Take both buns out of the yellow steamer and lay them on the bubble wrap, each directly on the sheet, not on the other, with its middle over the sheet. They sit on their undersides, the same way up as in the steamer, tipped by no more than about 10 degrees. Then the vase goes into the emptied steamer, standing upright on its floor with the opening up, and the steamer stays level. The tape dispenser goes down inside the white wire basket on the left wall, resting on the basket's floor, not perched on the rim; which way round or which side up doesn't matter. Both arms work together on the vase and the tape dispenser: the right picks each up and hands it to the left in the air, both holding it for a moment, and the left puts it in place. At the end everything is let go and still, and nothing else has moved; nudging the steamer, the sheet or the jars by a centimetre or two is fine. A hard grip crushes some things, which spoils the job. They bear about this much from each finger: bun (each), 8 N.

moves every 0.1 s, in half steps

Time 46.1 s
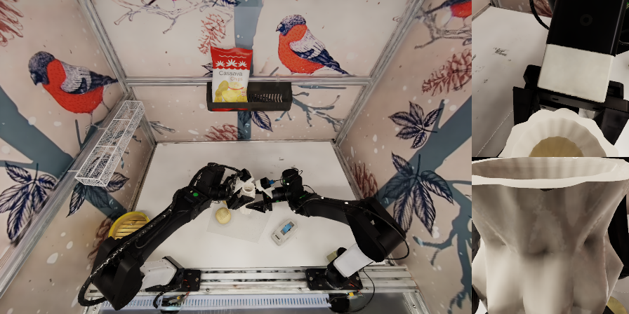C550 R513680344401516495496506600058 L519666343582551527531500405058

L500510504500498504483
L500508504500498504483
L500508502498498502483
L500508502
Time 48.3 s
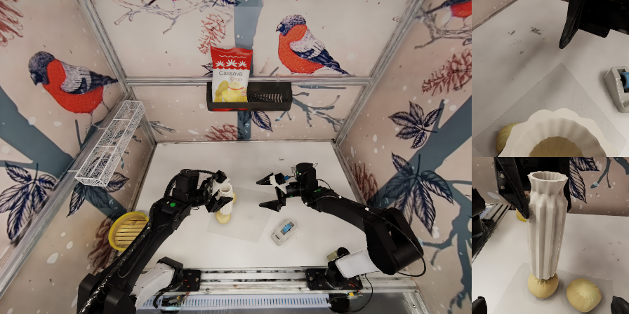C550 R527675346402519497497498600090 L494668344572552546554502416058

R531560435504478451500 L338492486500426498490
R526566429507476443500 L335500494498418498490
R525576422508478435500 L331508497496414498490
R529580421508478433500 L331512495494412499490
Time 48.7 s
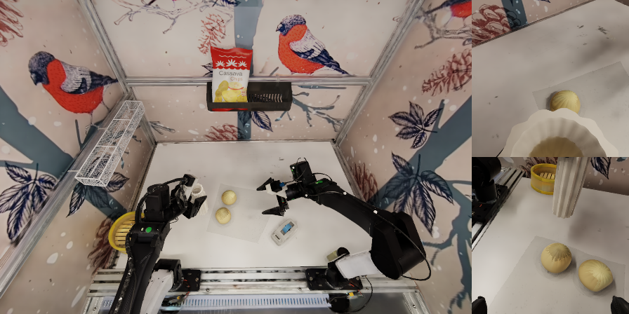C550 R528678340409541490486491599090 L466666345544550575585503448058

R534578427510478431500 L329510491494412499490
R542574434512480431500 L330508487496412498490
R547570440514480431500 L330506483498412498490
R553566445514480431500 L333508474498412498490
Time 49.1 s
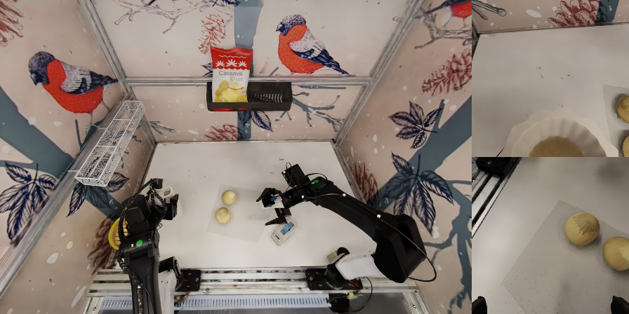C550 R530684332426566487473488595090 L436666343503551586600502496058

R558562451514480431500 L333502468500412500490
R564560456514480431500 L336498458502412502490
R569560458514480431500 L337494452502412504490
R575558461514480431500 L347492451505418506490
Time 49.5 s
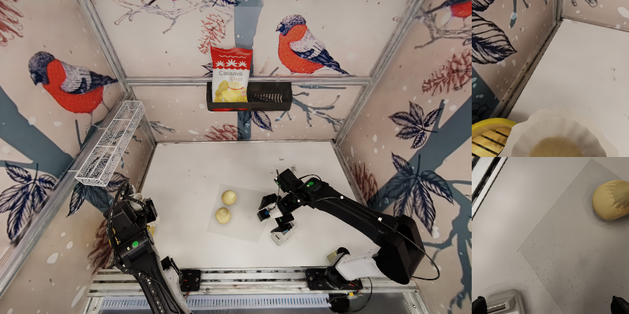C550 R535689327448585490460486591090 L410669336464554576591501542058

R579556465516480428500 L355488452506422505490
R584554469516480428500 L374492459507432507490
R584552471516480428500 L388496464507440509490
R580546473512482435500 L420518475507458511490
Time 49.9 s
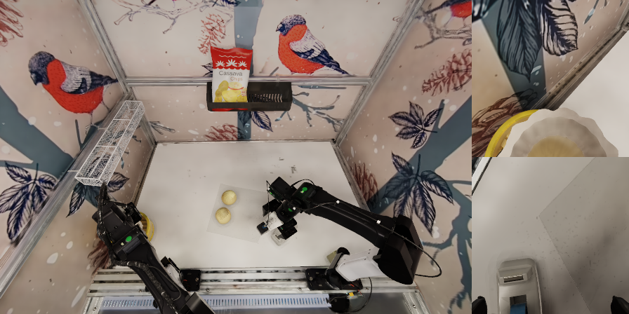C550 R541693324473596498449488585090 L391672329442556559572502569058

R576544475509484439500 L440538483509470511490
R569540480504488449500 L463542491509482513490
R563536481500490458500 L474532498509490513490
R553530481495494466500 L476504504511494515490
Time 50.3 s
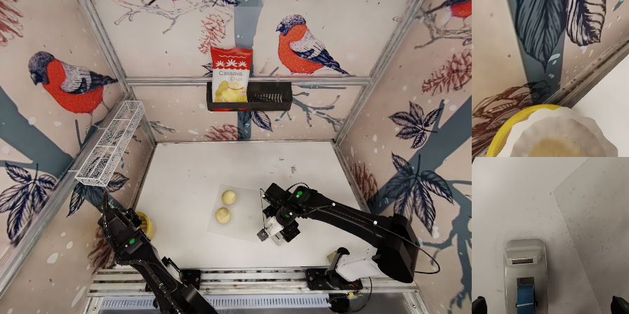C550 R544695324487599504444489582090 L387682328437555555566502575058

R548528478491494471500 L480504502509494511490
R544528476490496475500 L486502499505496508490
R540526474488496477500 L488500497503496506490
R538526475488496477500 L492502495
